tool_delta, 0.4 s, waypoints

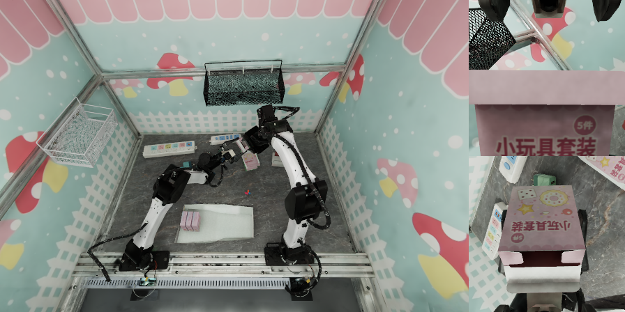R 41 661 561, -47 79 39, 52 60 -60, 44. L 12 737 618, 85 -37 37, 52 62 -59, 65. Camera 922, -2 80 60, 100 2 0

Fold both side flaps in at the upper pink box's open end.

R501500503500500500499 L499502498500500500496
